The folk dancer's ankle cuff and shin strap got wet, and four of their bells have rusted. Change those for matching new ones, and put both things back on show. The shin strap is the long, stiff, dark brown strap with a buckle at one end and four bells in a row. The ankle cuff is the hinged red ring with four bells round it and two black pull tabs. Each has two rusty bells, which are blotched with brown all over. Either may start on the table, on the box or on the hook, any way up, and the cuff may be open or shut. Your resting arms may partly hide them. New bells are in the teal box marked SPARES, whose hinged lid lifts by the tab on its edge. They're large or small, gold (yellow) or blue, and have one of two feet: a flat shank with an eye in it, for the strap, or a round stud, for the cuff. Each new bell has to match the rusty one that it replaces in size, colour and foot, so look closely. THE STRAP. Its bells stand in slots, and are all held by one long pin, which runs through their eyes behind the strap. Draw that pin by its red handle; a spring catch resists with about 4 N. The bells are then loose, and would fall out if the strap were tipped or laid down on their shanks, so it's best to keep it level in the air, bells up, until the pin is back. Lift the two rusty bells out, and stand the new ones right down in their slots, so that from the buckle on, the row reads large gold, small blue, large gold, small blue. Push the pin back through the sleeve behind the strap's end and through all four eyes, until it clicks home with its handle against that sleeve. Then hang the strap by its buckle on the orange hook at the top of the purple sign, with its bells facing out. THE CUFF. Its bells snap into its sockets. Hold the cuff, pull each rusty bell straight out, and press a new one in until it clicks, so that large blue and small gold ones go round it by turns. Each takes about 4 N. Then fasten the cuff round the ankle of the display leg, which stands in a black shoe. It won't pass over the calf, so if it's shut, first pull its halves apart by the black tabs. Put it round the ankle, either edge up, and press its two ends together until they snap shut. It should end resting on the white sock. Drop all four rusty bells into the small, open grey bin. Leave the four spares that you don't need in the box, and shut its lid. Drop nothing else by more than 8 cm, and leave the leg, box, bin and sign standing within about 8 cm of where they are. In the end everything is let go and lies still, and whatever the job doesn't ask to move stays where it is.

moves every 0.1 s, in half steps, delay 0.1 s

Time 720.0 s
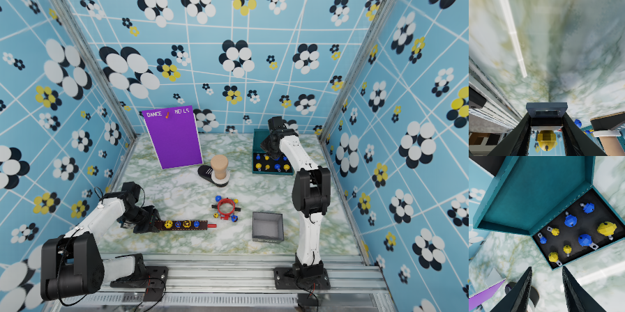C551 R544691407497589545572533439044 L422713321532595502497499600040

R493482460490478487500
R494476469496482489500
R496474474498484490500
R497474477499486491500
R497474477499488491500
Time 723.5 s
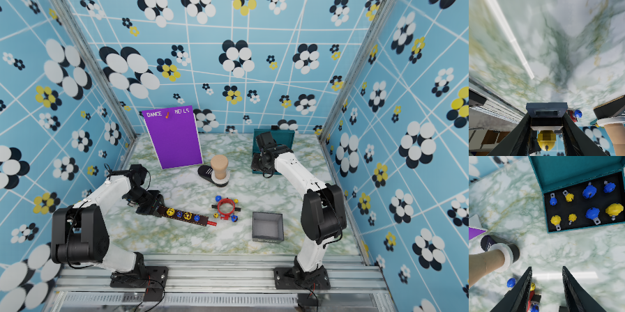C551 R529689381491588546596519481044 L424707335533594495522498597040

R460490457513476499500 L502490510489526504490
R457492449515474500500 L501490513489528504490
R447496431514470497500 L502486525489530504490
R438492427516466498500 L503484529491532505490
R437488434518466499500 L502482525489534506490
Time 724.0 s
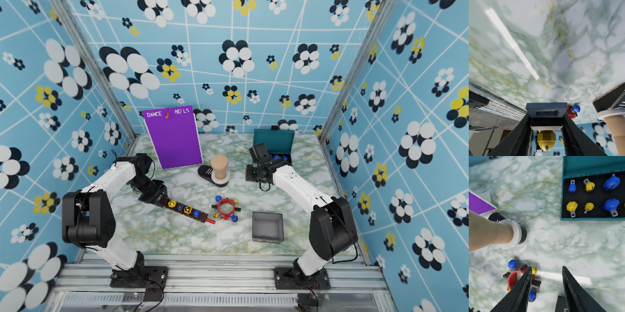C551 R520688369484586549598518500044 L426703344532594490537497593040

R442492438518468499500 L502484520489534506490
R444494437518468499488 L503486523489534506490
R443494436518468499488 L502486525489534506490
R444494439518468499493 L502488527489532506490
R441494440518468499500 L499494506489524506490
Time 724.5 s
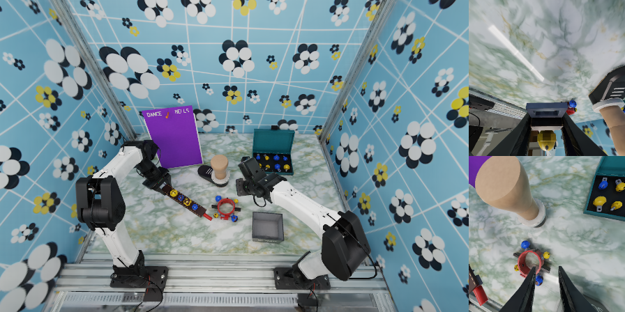C551 R508687356474582551596515524033 L427698356529595487554495584040

R438494441520468498500 L494502484487514505490
R440496442518468499500 L492506468484508506490
R440496442518468499500 L492506473486506507490
R440498442520468500500 L492508477489506506490
R440498442520468500500 L493508480489504506490
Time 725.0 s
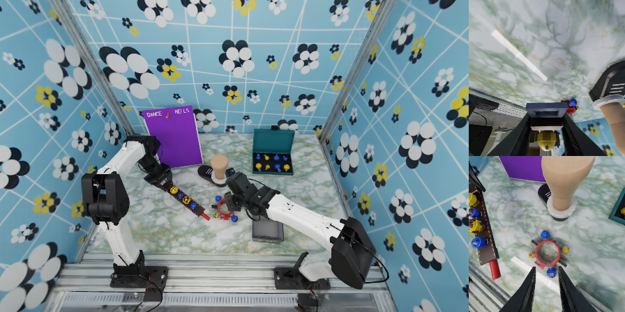C551 R496686343464578552588510546033 L428697358528595484559496581040

R438502441517468501500 L495508482489504504490
R439500443517470501500 L497508488492502503490
R442502447517472501500 L499504493
R459504463513480501500
R466512472511482500500
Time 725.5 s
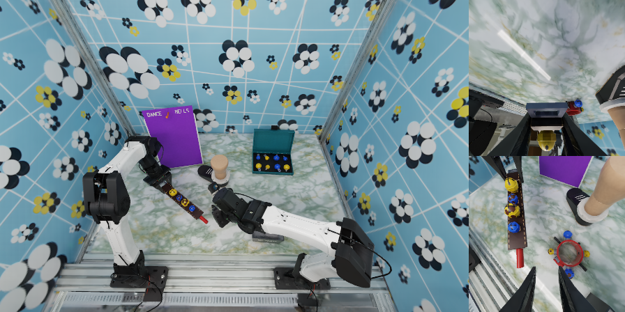C551 R483685331454574550576504565033 L427698356525594479561501580040

R471518477509486499500
R468524473507484499500
R471528472505486498500
R476526479503488499500
R481522483503490499500
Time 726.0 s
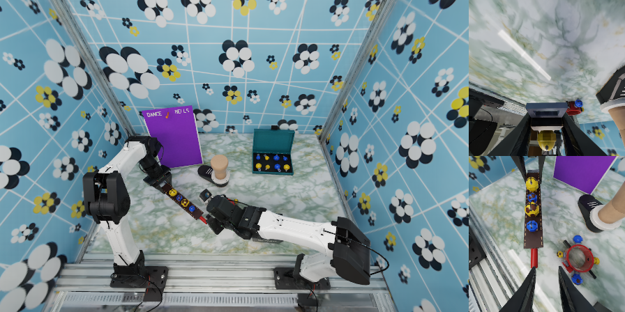C551 R478686326449571549569500572033 L427698356525594479561502579040

R483520484503492499500
R484522482503492499500
R482522481503492499500
R485522485503492499500
R490520489501494498500
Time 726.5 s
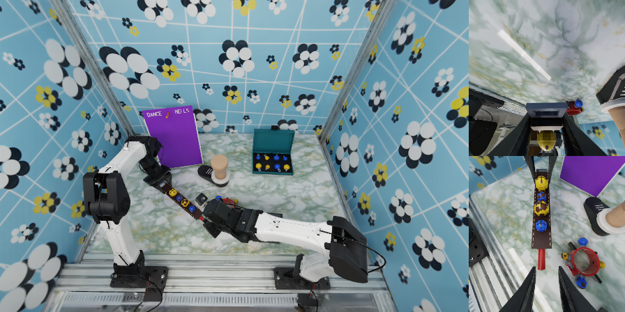C551 R475687324447571547566498575033 L427698356525594479561502579040

R495518491
R497518492
R497516492
R496516494
R496516494
R496516494
R498512495
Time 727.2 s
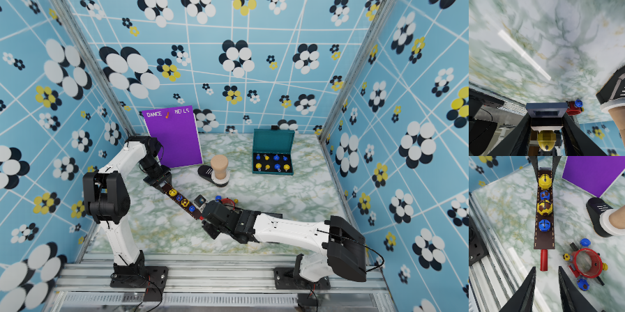C551 R474688323447571547564497576033 L427698356525594479561502579040

R499504497
hold
hold
hold
hold
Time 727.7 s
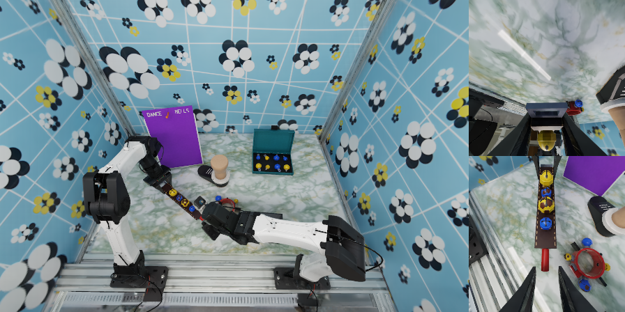C551 R474689323447571547564497577033 L427698356525594479561502579040

R490504502500500504500
R481508505501502509500
R475522509501502509500
R473534508499502508500
R481540505497502503500
R489540504496502500500
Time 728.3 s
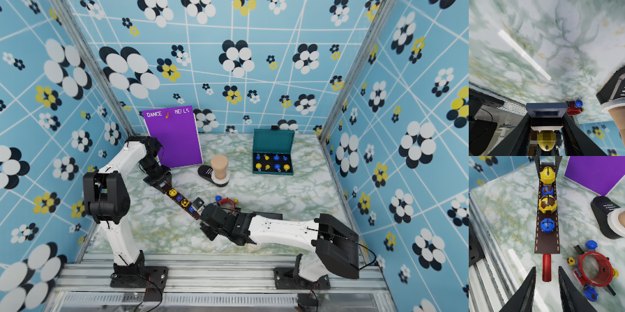C551 R471694324446570547564498577033 L427698356525594479561502579040

R493524501
R496510500
R496500500
R496498500
hold
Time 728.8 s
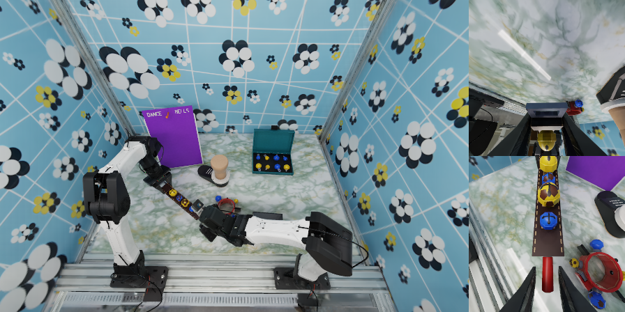C551 R470698324447570547564498577033 L427698356525594479561502579040

hold
hold
hold
R499502502499500502468
R499502502500500500468
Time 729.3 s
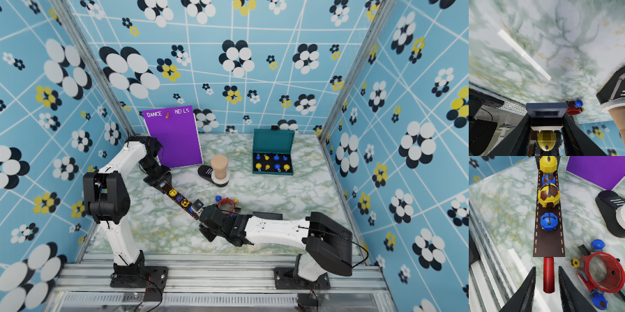C551 R470698324446570547565499576023 L427698356525594479561502579040

R499500502500500500487
R499500502500500500488
R499500502500500500488
R500500500500500500488
R503500497
R509500495
R517500490
R524500484
R531500479
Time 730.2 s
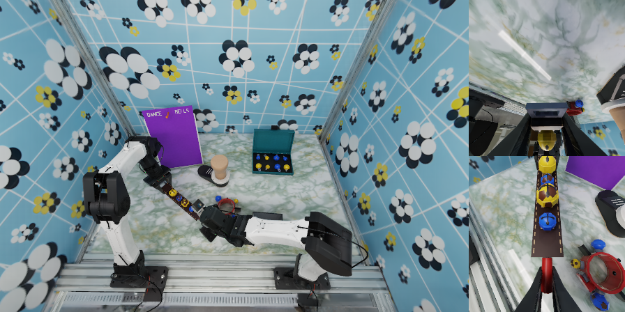C551 R470698324446570547565500576013 L427698356525594479561502579040

R536500476499502497490
R549502462 L497500503
R560504452499500493490 L489500504
R570504443499500493490 L489500504
R569502447499500493490 L491500505
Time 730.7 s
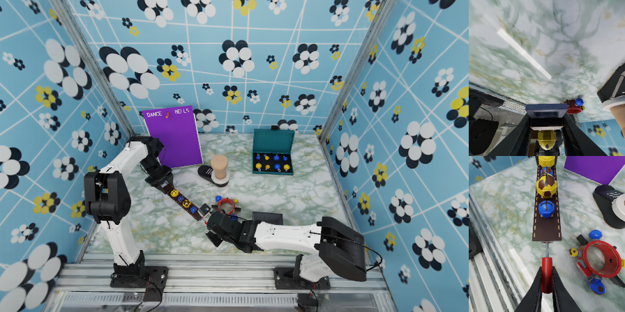C551 R478698318445569547566501576013 L428698355526594478562501579040

R562502453 L494500504
R545502467 L498500506
R538502473 L498500504
R534502476 L498500504
R537502475 L498500504
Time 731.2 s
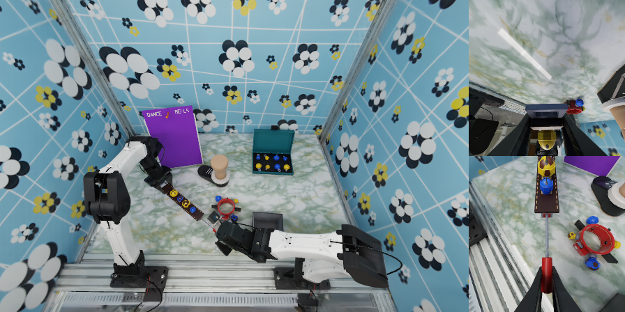C551 R485698312446570547566501575013 L428698355526594478561502579040

R534502477502500496490 L498500504
R531502479 L500500504
R528500481 L500500504
R528500481
R525500482502498496490
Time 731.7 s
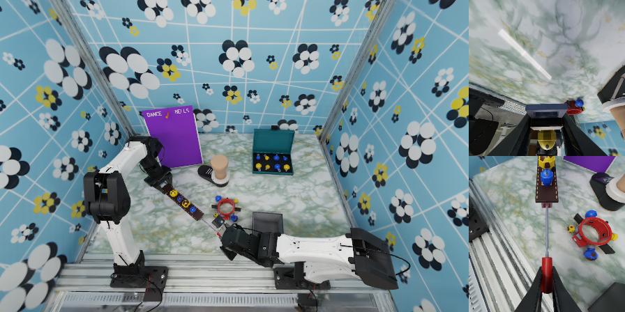C551 R489698309446570547566501575013 L427698355525594478561502579040

R524500484
R518498488
R515498491
R511498494
R511498494
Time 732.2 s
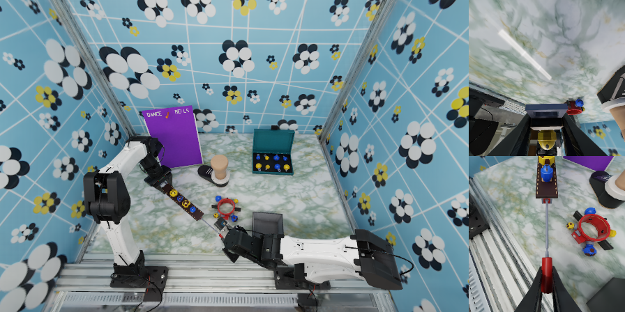C551 R490698308446570547566500575013 L427698355525594478561502579040

R511498494
R511498494
R509500493
R507502494
R502502496
hold
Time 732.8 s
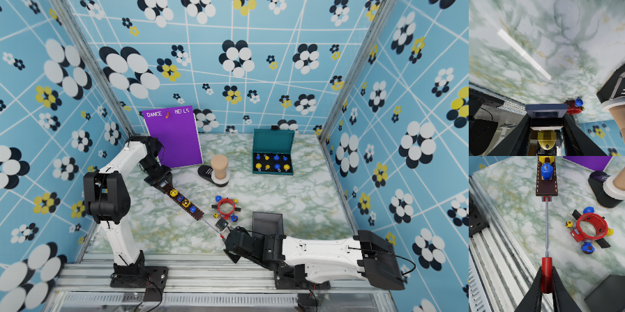C551 R492698307446570547565499576013 L428698355526594478561501579040

hold
hold
R498500499500498500520
R498500499500498500520
R498500499500500500516
L500500489
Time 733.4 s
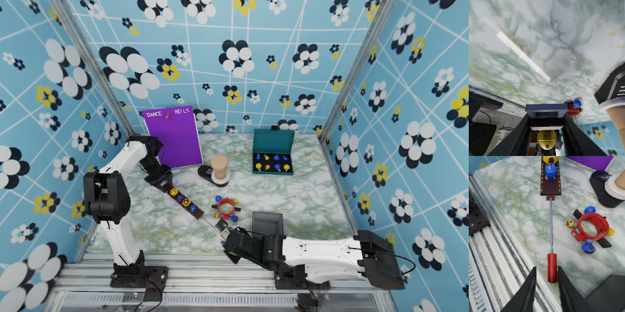C551 R492698306446570546565499576031 L427698357525595481561500579040

L502500486494502499490
R500500504 L502500486494502498490
R506488502499500497500 L502500486494502498490
R511474500498500495500 L502500486494502498490
R483450519 L501500487
R448422539496498498500 L502500490
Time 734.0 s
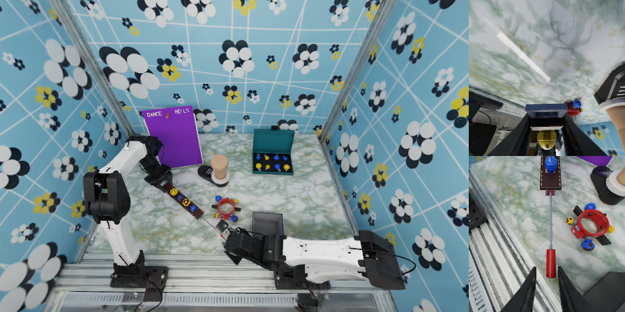C551 R493698306448572545564498577031 L427698357525595481561500579040

R426424555 L501500492
R427446558495498496500 L502502494
R437466551493496491500 L502502496
R458480532494496493500
R456474536495496496500
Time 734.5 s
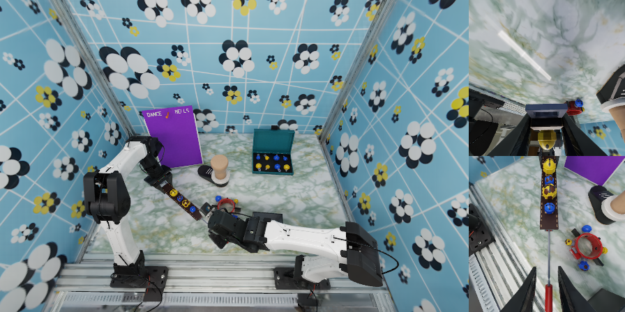C551 R480687316449574544564499576031 L427698356525594479562501579040

R454470541494498493500
R437462556494500493500
R454470541
R459476539495498496509
R458480541494498493509
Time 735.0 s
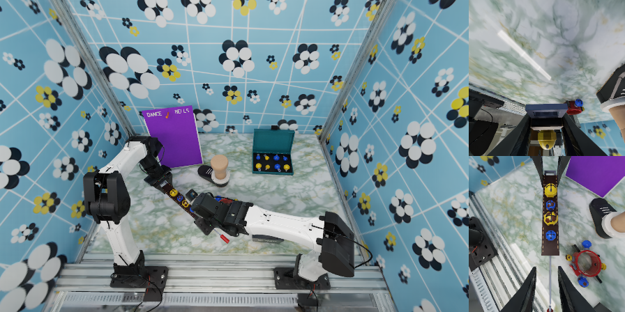C551 R469682323451577542564499577033 L427698356526594479562501579040

R443474552494500493506
R452476545
R465490535
R474502530496500494500
R473508532495500496500
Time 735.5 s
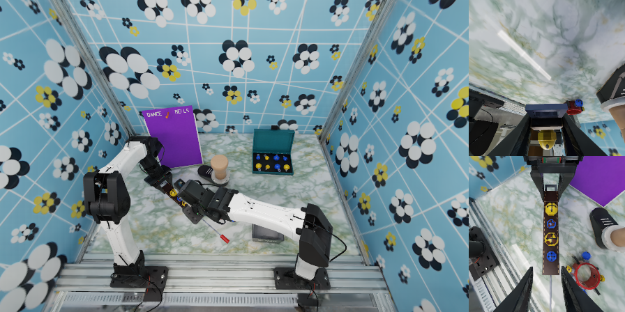C551 R460678331453579540564499577040 L427698356526594479562501579040

R474508530
R480504526
R482500523
R482496523
R481498524500500500500
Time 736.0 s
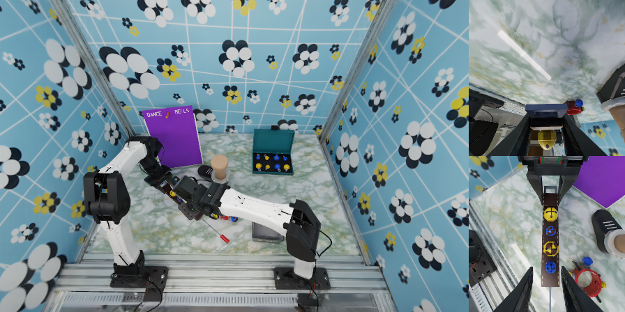C551 R456680334455580539564499577040 L427698356526594479562501579040

R481498524
R483500523
R490500518
R495500515
R496498514
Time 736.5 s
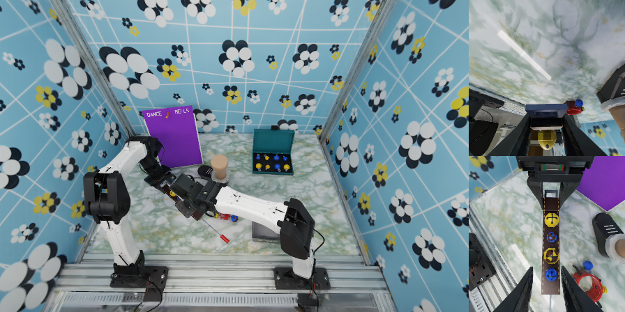C551 R453680336455580539564498577040 L427698356526594479562501579040

R496498514
R496498514
R496498514
R495498511
R498500506
hold
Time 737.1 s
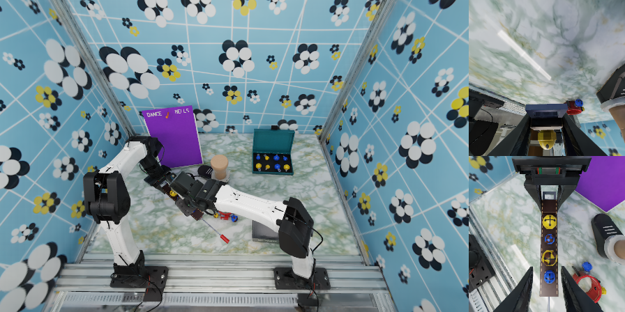C551 R453680337455580539564499577040 L427698356526594479562501579040

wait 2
R491504507500502504500
R483508514504502511500
R481526520503502512500
R482542523503504512500
R494560515500502504500
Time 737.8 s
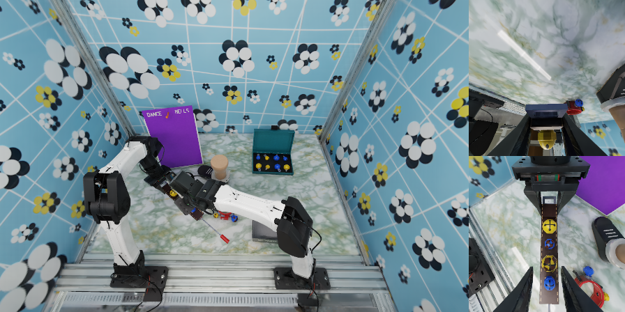C551 R451681339452578540564500576040 L427698356526594479562501579040

R497562507498502499500
R499546502
R498526499
R500514500
R500510500
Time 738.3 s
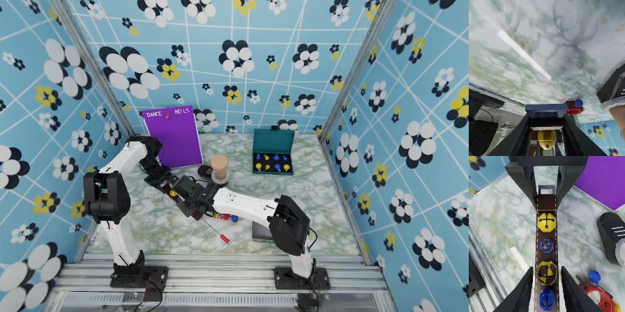C551 R451689341453579540565500576040 L427698356526594479562501579040

R501510498
R503512499
R503512499
R503510499
hold
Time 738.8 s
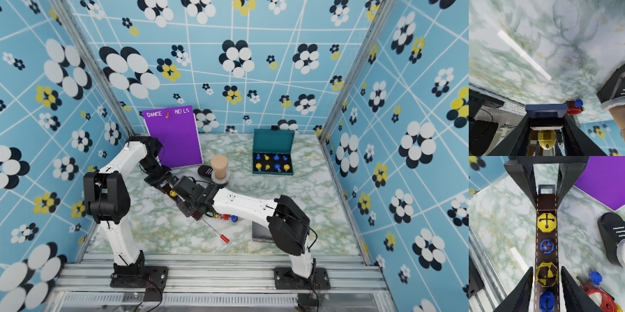C551 R451690340453579540565500576040 L427698356526594479562501579040

R500498500500500500460
R500498500500500500460
R500498500500500500472
R500498500500500500472
R500498500500500500472
R505494498499500497490
R508490497
R508480497
R508470497500500496490
R505456498499500497490
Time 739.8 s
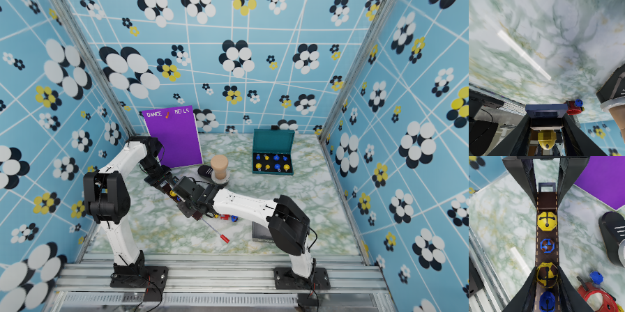C551 R451690340453579540565500576029 L427698356526594479562501579040

R500446500502500501490
R500456500
R501468498
R501474498
R500474500
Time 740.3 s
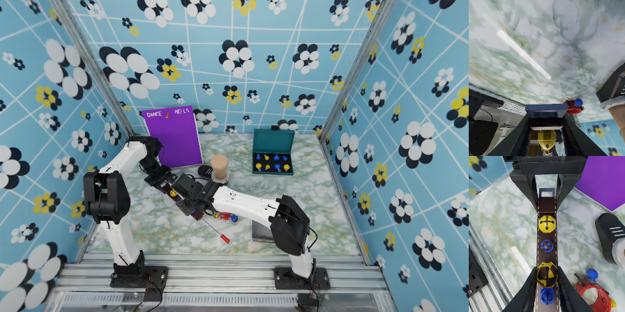C551 R451686340454580539565500576029 L428698356526594479562501579040

R500476500
R500480500
R500484500
R500484500
R499484502
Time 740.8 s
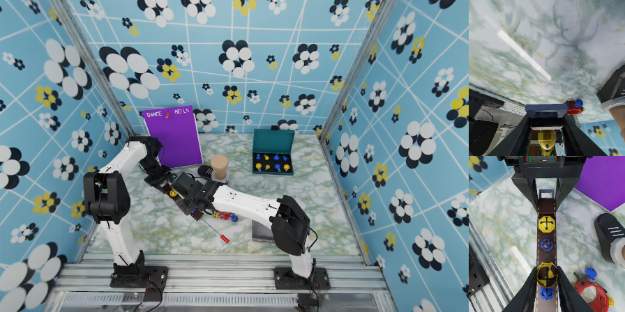C551 R451685340454580539565500576029 L427698356526594479562501579040

R499488502
R499496502
hold
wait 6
R525496487495496491490
R549488473490492483490
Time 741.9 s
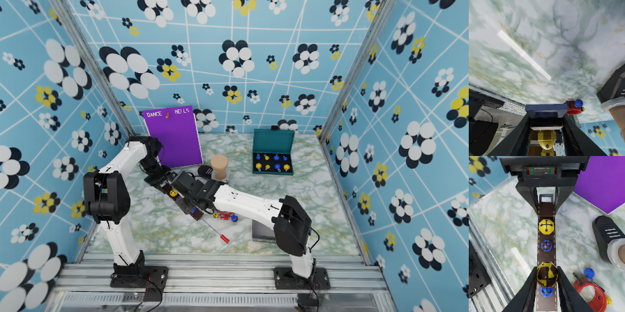C551 R452683340453579540565500576029 L427698356526594479562501579040

R576492465487486475490
R591494465484482471490
R599504467482480471490
R576516470484484476490
R579530464483484473490
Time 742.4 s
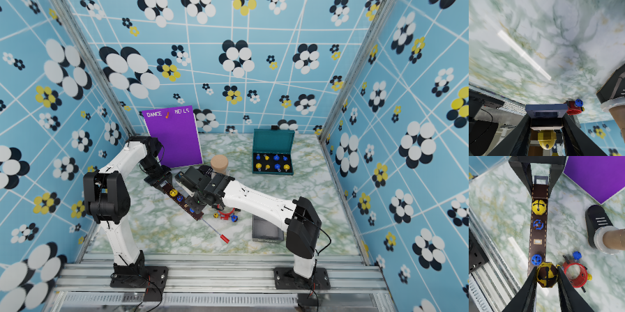C551 R464679338461585535561496579029 L427698356526594479562501579040

R586538461480482470490
R601538458477482466490
R608532462477482466490
R611530461477482466490
R605532458477482466490
